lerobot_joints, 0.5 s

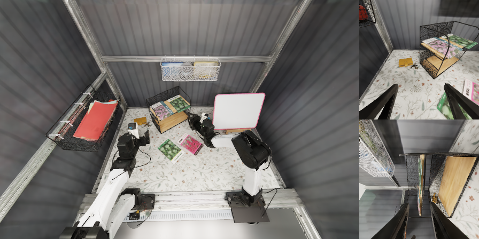R joints 30 116 59 55 -3 89, 480 -11 178, 83 55 -5, -3 -3 -100, 40. L joints -1 52 28 6 -1 -1, 338 299 203, 94 -1 -33, -1 -100 2, 87. Camera -50 62 797, 63 -1 -78, -2 -100 -1
{"right_j1.pos": 29.9, "right_j2.pos": 115.8, "right_j3.pos": 59.0, "right_j4.pos": 55.5, "right_j5.pos": -2.9, "right_j6.pos": 89.0, "right_grip.pos": 46, "left_j1.pos": -1.0, "left_j2.pos": 52.3, "left_j3.pos": 28.0, "left_j4.pos": 5.7, "left_j5.pos": -0.5, "left_j6.pos": -0.7, "left_grip.pos": 100}

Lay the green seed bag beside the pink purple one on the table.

{"right_j1.pos": 28.6, "right_j2.pos": 121.2, "right_j3.pos": 65.3, "right_j4.pos": 55.2, "right_j5.pos": -2.9, "right_j6.pos": 89.1, "right_grip.pos": 46, "left_j1.pos": -1.0, "left_j2.pos": 52.3, "left_j3.pos": 28.0, "left_j4.pos": 5.7, "left_j5.pos": -0.5, "left_j6.pos": -0.7, "left_grip.pos": 100}
